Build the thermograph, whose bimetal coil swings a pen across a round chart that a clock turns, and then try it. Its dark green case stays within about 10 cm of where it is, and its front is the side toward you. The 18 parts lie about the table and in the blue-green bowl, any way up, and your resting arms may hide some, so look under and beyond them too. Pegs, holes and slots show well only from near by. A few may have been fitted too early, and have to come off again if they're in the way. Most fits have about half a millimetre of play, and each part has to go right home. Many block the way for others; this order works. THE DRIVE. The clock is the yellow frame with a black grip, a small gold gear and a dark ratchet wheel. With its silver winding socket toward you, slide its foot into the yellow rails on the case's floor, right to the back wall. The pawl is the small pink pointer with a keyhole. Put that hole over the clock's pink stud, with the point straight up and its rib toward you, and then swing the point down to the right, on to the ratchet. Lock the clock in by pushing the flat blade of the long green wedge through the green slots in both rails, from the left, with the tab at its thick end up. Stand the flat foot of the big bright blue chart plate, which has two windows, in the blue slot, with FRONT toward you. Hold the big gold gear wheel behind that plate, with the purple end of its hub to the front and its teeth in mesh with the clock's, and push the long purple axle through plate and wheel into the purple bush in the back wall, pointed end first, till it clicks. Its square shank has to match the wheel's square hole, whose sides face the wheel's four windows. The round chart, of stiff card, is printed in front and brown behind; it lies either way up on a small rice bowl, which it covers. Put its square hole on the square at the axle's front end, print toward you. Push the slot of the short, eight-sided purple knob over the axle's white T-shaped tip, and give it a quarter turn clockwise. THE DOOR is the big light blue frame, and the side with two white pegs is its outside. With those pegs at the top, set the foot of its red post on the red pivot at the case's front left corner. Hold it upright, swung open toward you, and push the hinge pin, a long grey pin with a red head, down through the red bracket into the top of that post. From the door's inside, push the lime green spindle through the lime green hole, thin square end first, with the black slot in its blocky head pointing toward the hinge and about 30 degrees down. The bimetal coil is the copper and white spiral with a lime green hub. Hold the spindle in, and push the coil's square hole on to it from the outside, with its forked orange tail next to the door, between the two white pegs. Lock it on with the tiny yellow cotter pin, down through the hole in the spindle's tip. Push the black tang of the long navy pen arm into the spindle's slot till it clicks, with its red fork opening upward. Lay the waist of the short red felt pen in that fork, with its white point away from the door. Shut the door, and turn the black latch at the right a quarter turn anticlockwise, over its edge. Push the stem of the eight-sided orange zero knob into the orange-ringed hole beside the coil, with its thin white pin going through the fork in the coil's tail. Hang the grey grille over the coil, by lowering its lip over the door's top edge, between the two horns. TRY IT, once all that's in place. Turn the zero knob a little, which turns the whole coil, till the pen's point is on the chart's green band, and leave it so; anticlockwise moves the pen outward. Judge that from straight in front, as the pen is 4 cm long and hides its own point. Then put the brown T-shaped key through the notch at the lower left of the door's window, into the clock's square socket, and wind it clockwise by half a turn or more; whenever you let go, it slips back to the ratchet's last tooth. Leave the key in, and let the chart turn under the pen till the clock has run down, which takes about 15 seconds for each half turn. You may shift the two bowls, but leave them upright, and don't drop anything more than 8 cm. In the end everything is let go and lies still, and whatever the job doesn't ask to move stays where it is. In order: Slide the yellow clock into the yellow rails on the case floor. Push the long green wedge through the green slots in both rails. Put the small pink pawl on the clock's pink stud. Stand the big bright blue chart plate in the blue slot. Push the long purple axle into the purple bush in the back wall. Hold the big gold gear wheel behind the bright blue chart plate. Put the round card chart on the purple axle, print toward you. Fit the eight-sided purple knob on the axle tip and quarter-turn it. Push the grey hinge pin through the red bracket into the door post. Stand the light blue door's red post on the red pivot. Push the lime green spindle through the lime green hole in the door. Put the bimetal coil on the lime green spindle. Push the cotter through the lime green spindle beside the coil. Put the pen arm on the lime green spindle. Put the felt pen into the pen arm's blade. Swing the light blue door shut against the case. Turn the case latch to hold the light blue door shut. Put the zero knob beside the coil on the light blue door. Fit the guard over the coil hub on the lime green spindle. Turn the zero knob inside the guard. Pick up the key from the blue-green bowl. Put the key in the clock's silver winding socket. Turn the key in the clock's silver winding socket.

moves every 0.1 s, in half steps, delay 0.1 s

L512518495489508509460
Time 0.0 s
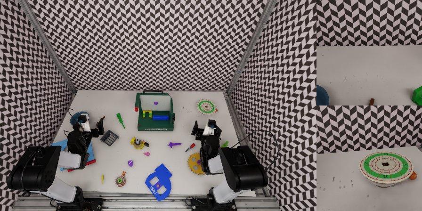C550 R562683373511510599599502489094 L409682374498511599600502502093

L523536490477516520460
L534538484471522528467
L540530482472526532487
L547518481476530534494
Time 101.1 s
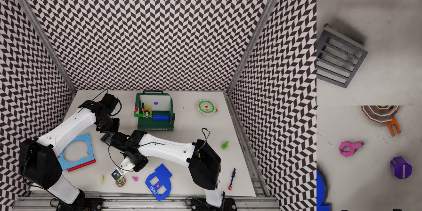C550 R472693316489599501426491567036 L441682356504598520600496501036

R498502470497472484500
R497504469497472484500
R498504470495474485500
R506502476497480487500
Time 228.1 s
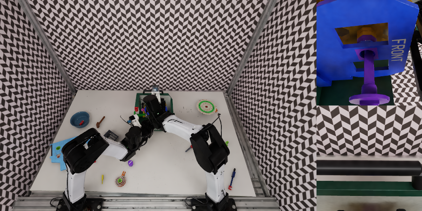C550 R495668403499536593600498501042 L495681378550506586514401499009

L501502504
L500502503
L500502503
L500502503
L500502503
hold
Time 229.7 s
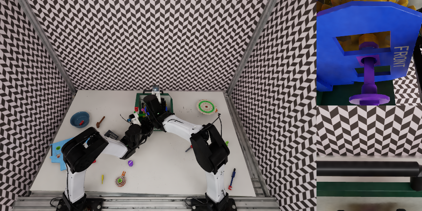C550 R495668403500536593600498501042 L494681380551508586515401500009

L496524511494498505491
L496518511495498504491
L498514510497500503491
L499510511498500501491
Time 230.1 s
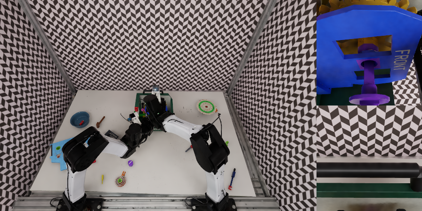C550 R495668403500535594600498501042 L495681381551507586515401500009

L500504513
L500504513
L500504516
L500504518
L500504521
L500504524
L499506527
L499504527
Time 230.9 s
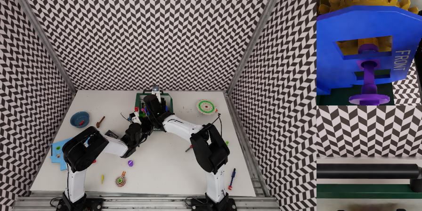C550 R495668403500535594600498501042 L495681381551507586515401500009

L499504527
R500504500 L497506527
R500504500 L497506527
R500504500 L497506527
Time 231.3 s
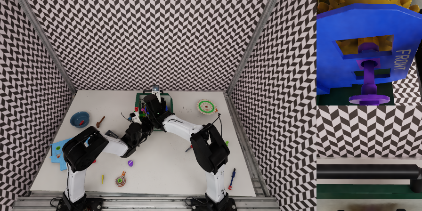C550 R495668403500535594600499501042 L495681382552507585515401499009

R500504500 L497506527
R502504499 L495506525
R500504500 L495506525
R500504500 L494506526
R500504500 L494506526
R500504500 L494506526
R500504500 L494506526
R502504499 L494506526
R502504499 L494506526
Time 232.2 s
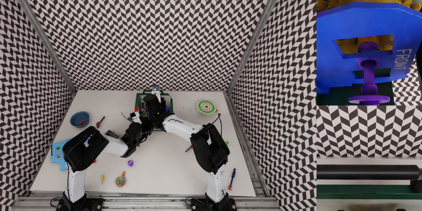C550 R495668403500535594600498501042 L496681382553507585515401499009

R502504499 L494506526
R502504499 L494506526
R500504500 L494506526
R500504500 L494506526
R502504499 L494506526
R502504499 L494506526
R500504500 L494506526
R502504499 L494506526
R500504500 L493506525
R500504500 L494504526
R500504500 L493506525
R502504499 L489508520500494506492
R500504500 L486510515499492511491
R502504499 L482512510497492515492
R502504499 L480512507497492518491
R500504500 L482512507497492521492
R502504499 L482512507496492522491
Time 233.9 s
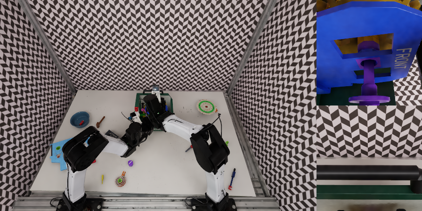C550 R495668403499535594600499501042 L496681382553508584518402499009

R502504499 L482512507496492514491
R500504500 L482512507495492507491
R502504499 L481512509496492495491
R502504499 L481512509497492487491
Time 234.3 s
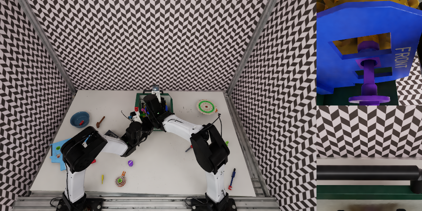C550 R495668403499535594600499501042 L496681382553510584521402498009

R500504500 L482512510497492479491
R502504499 L479512510498492473491
R502504499 L479512510496492474491
R502504499 L479512510496492480491
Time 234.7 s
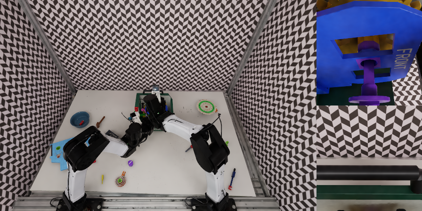C550 R495668403499535594600499501042 L496681382553506585513401498009

R502504499 L481512511495492488491
R502504499 L481514511495492497491
L481512511497492508491
L482512510496492517491
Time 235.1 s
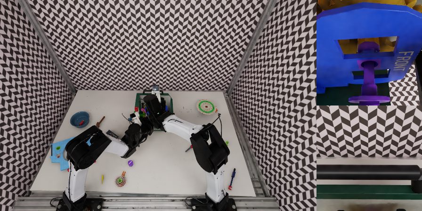C550 R495668403499535594600499501042 L496681382554503584508400499009

L482512510496492517491
L482512510496492517491
L482512510496492514491
L482512510495492512491
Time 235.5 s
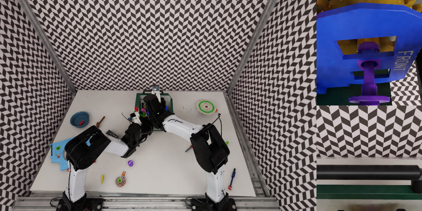C550 R495668403499535594600499501042 L496681382554504584511401498009

L482512510495492512491
L482512510495492512491
L482512510495492510491
L482512510495492510491
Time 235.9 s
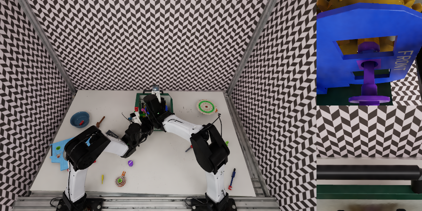C550 R495668403499535594600499501042 L496681382554505584511401498009

L482512510495492510491
L482518507493494514491
L484522503492496518491
L484528500490498522491
L484528500490498519491
L484528500490496519491
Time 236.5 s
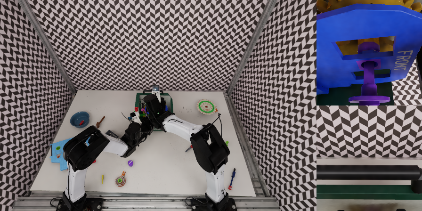C550 R495668403499535594600499501042 L495681382554506584514401498009

L486528499492496518491
L486528499491496513491
L485528497491496511491
L485528497490496506491
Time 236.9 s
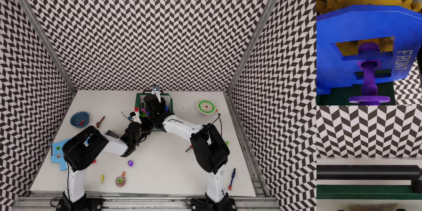C550 R495668403499535594600499501042 L495681382554507584516401498009

L485528497491496502491
L485528497492494497491
L485526497492494494491
L485526497492494491491
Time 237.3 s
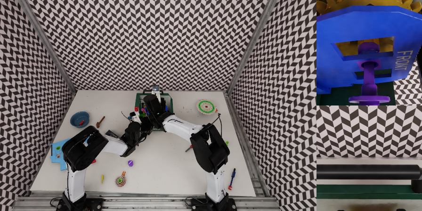C550 R495668403499535594600499501042 L495681382554508584516401499009

L486526496493494492491
L487526498493494495491
R501496502 L489524499494496500491
R501496502 L489524499495496504491
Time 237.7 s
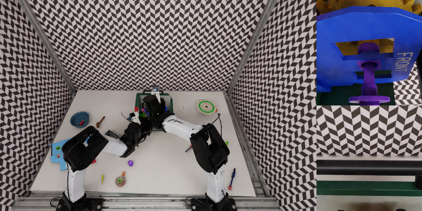C550 R494668403498536593600499502042 L495682381554507584514401500009

R501496502 L490524498494496508491
R503494503 L492522499494496508491
R501494502 L492522499494496508491
R501494502 L490522501494496508491
R501494502 L492522499494496508491
R503496503 L492522499494496508491
R503494503 L492522499495496507491
